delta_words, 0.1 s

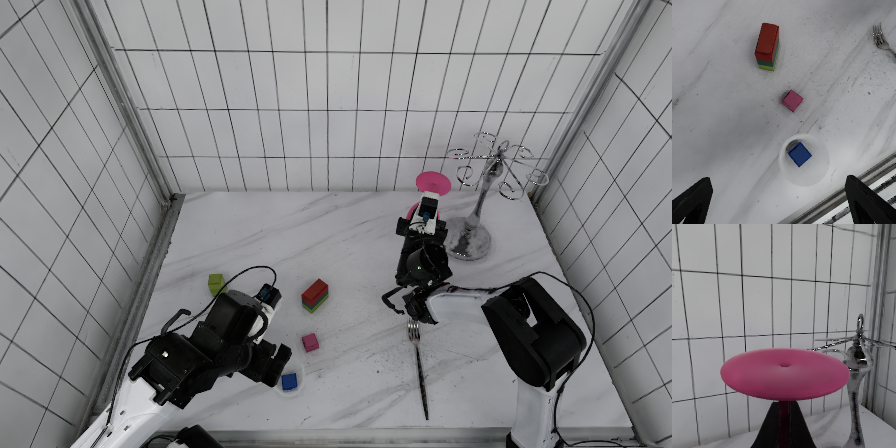R 207 616 602, 30 -29 91, 95 2 -31, 8. L -128 708 308, 29 83 48, 88 -3 -48, 92. Camera 897, 1 76 65, 100 -1 0

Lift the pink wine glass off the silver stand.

R left 6 up 8 near 37 tipnear 2 ccw 4 tipleft 15 close 7 L right 46 up 22 away 12 tipaway 14 cw 6 tipright 11 open 1
